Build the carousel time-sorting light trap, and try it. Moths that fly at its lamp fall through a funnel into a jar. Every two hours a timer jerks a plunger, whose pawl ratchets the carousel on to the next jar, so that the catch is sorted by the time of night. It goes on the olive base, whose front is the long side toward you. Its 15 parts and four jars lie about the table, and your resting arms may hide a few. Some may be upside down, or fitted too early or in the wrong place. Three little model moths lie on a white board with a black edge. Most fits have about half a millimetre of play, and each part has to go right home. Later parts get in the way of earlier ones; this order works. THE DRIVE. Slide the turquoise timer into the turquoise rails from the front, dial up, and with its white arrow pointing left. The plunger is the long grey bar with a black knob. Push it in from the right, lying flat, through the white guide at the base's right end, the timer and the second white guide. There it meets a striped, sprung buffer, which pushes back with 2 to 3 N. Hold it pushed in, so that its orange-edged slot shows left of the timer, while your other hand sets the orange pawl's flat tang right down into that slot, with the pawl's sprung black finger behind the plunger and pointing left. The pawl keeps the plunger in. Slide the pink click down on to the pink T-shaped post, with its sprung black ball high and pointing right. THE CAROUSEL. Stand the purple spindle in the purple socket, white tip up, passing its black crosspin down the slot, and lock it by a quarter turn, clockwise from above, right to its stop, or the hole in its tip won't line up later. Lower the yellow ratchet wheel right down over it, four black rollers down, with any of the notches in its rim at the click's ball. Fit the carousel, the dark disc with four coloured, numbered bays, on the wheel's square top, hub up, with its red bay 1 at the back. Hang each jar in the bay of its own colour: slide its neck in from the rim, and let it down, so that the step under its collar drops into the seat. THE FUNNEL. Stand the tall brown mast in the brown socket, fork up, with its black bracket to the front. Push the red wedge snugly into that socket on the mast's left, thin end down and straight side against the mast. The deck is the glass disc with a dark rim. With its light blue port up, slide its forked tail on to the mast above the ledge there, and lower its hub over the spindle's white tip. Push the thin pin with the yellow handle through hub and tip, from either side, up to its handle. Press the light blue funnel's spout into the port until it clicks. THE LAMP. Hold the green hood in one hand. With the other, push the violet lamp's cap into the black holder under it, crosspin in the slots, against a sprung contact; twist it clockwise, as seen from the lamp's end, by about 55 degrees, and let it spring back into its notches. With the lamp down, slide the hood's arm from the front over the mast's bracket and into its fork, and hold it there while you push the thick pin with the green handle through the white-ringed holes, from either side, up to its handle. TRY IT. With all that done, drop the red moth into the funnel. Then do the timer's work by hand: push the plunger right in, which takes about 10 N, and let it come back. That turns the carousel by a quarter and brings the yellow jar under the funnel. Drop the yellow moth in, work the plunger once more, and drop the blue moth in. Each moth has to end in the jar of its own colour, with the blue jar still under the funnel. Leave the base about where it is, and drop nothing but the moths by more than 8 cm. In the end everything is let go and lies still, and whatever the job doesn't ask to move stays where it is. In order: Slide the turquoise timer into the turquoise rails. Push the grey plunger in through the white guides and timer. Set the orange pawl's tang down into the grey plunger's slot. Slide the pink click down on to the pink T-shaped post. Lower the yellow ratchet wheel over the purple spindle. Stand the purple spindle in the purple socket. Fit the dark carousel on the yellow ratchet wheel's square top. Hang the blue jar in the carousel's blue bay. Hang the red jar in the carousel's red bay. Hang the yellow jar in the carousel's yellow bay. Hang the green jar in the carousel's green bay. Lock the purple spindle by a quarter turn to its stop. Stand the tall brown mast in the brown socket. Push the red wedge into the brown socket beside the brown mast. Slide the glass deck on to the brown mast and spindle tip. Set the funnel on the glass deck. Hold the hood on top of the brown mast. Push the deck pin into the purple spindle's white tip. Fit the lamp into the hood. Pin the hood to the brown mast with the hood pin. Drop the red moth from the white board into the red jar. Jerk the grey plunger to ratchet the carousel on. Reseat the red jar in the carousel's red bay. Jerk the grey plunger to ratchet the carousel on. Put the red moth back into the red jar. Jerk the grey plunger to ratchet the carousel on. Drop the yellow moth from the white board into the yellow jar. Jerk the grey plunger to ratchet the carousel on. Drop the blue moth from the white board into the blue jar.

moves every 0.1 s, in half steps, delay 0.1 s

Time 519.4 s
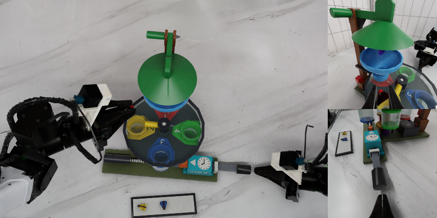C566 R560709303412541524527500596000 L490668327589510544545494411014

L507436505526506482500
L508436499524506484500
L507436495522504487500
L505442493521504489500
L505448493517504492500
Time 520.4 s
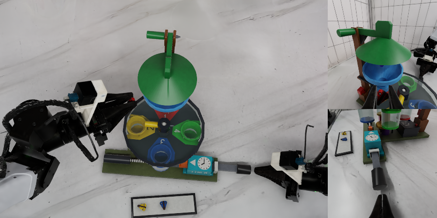C566 R560709303412541525527500596000 L491662327590499543543499410014

L502488502
L502494502
hold
hold
hold
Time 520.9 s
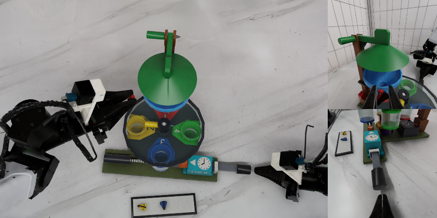C566 R560709303412541525527500596000 L491660327590497543543501410014

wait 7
L498504502
hold
L505504503
L513504504
L513504506
L515508508
L514514512
L512516512
L514514512
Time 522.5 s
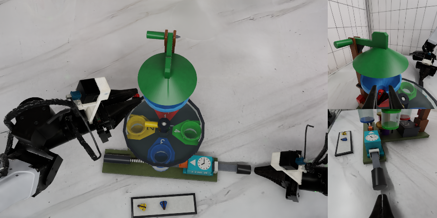C566 R560709303412541525527500596000 L493659328591497542542501409014

L514510512
L514510512
L514510512
L514510512
L514508510
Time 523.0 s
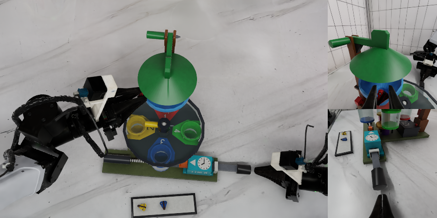C566 R560709303412541525527500596000 L496660329591498542542500409014

L514508512500498500500
L516508512
L514508512
L514508510
L514508512
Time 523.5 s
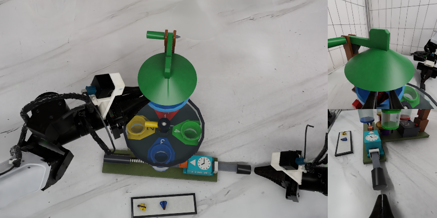C566 R560709303412541525527500596000 L499660330591498542542499409014

L514508512
L509506509
L503504508
L501502506
L501502506
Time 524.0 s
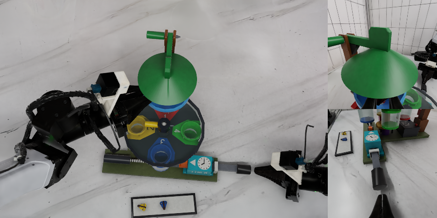C566 R560709303412541525527500596000 L500661331591499542542499409014

L503502504
L503504504
hold
hold
hold
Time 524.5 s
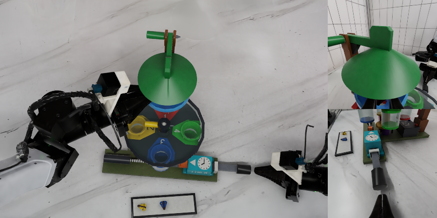C566 R560709303412541525527500596000 L501661332591498543543499409014

hold
hold
hold
hold
L500502500498500502514
L500502500498500502510
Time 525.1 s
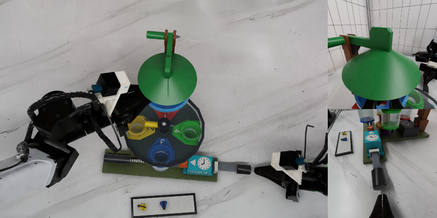C566 R560709303412541525527500596000 L501661332591498542542500409018

L500502500498500502506
hold
hold
hold
hold
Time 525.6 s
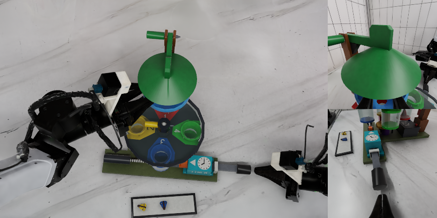C566 R560709303412541525527500596000 L501662332591499542542500409025

L498496498
L498494498
L498494498
L498494498
hold
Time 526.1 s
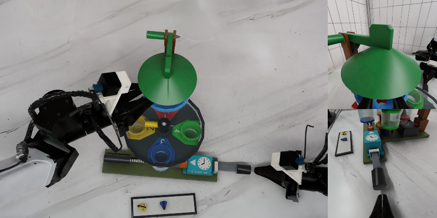C566 R560709303412541525527500596000 L501662332591499542542499409025

hold
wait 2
R492500499 L474498488
R484498500498498502500 L446496477
R478498503 L428500460497500505516
R475496510 L426512446493504509516
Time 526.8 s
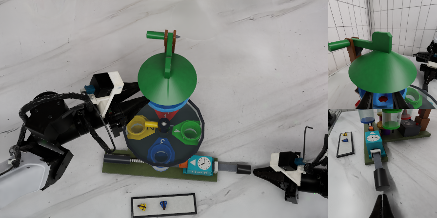C566 R558709302412541523527503596000 L494658330589497545545502411031

R471496512506500503500 L440524432486508518509
R472494516506500503500 L449536422481510523500
R468494519506500503500 L456552417474510530500
R466492519507500505500 L460570415469510535500
R462490517509498505500 L472594415462510544500
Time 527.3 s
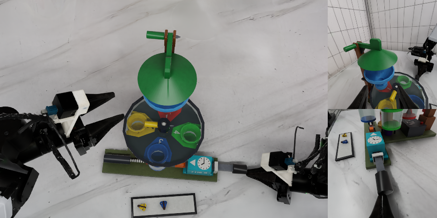C566 R553710301412543523527504596000 L483653316590505543543509410040

R464488519509498505500 L480606414458508548500
R465486521509500505500 L493608418459508550500
R465486523511500505500 L499608421461508554500
R467486523510500503500 L506610424461506556500
R471486524512498502500 L504608431466504557500
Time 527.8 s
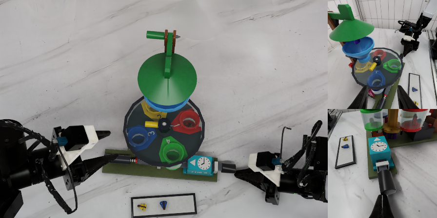C566 R547710301412542522527506596000 L482666301587536534535506406040

R479486525512498502500 L501606437468500557500
R487486524514498502500 L498600442472498558500
R505486522514498502500 L497592448476496558500
R517486520516498502500 L497588452476492556500
R533486518516498502500 L494584456475490554500
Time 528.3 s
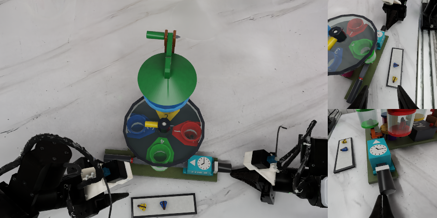C566 R547710302412542523528508596000 L486682286571567520525503403040

R536486513514496502500 L493576463479488549500
R527486508515492504500 L490560475484486541500
R522490499511490505500 L497550490490486528500
R517492494509490505500 L500542500492486517500
R515490494509490505500 L505536503495488511500
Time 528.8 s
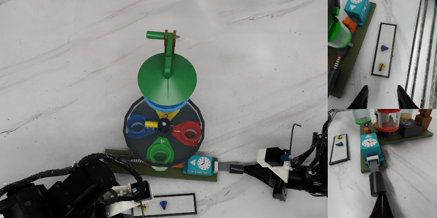C566 R554710304413543526530505595000 L487694280552584513525500403040

R511490494509492505500 L508532503495492507500
R508490497509492505500 L508532501495494505500
R510492499506494503500 L504528499495494505500
R510494503506494503500 L500522498497494505500
R512496502506496501500 L495520497497496505500
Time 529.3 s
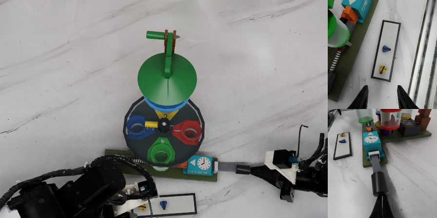C566 R558709303413542525528503596000 L489696281551585514527500404040

R513498504506496501500 L494520497495496505500
R511498505506498499500 L494520497495496505500
R507498505506496499500 L493520495495496505500
R503500506 L493518495495496505500
R503500508 L495512497
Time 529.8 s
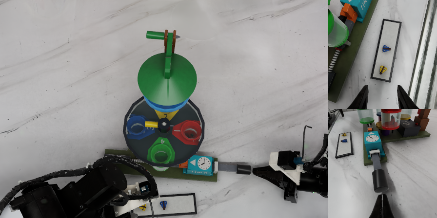C566 R559709302412541524528502596000 L489698280549586514528499404040

R503502508 L498506498
R503502508
R503502508
R503500506
hold
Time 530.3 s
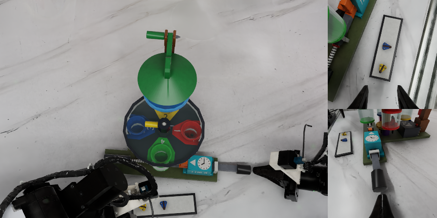C566 R559709303412541524527500596000 L488699280549586514529499404040

hold
hold
hold
R492500499 L478494517502506486522
R484498498498500502500 L458488534504512473522
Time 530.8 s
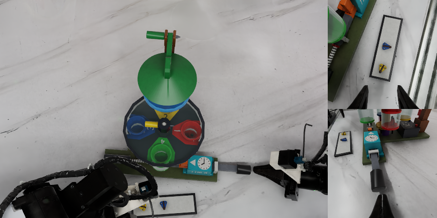C566 R559709303412541524527500596000 L488699280549586513529498404050

R477498497 L442480547507518461511
R471494498 L449472541510530454500
R470492502 L465470535511542450500
R469492508 L474470532513548448500
R465492509 L491468536512550444500
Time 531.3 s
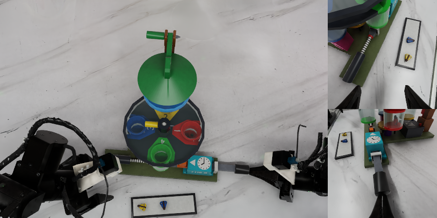C566 R555709303413542523527502596000 L473698294567573516529494405061

R463492509503500506500 L503460548518548439500
R459490508505498505500 L519448566523544436500
R463488509505500505500 L525446575527538436500
R465488511507500505500 L531448578526534438500
R465486513507500505500 L534454580522528440500
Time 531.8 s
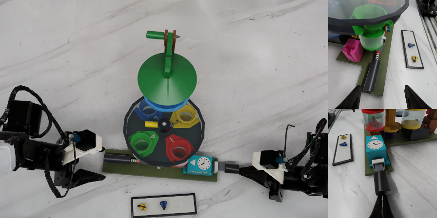C566 R549710303412542523526503596000 L472698308587549500506490401061

R467486513509500505500 L534456580520522443500
R469486512508500503500 L531458576515518445500
R479486511510500503500 L536472554510514454500
R486486512510500503500 L541486533505512463500
R503484510512500502500 L531488508502508473500
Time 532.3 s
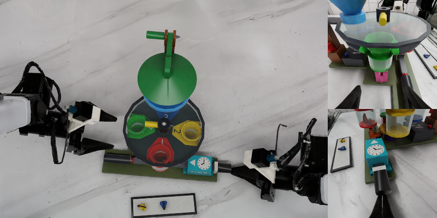C566 R546710303412542523528506596000 L478698322596528494493499400061

R519486507512498502500 L519484503499504480500
R535486505512498502500 L507480505498500484500
R543486502510496503500 L502482502494500487500
R539486492509492505500 L502484498492500487500
R538490483507490505500 L501484496492500489500
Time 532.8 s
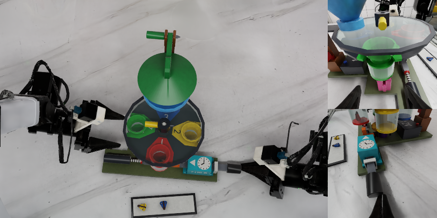C566 R554710306414543527531503595000 L480697323597524492491503400061

R529492478507490505500 L502488498493500491500
R523492479506490503500 L500492498493500493500
R507492479505492503500 L498496498494500497500
R500492486504494501500
R494494489504494501500
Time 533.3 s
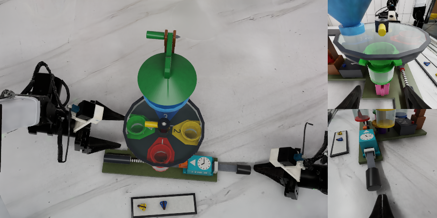C566 R560709304413542525529502596000 L481696322598519491491499400061

R495496495
R490496497
R484494498503498504500
R478494499
R471492498
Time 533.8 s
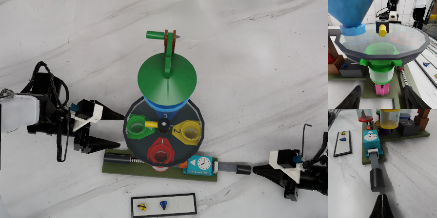C566 R558709303412542524527502596000 L481696322598519491491499400061

R470492502
R469492508
R467492509
R465492509
R461490510503498506500
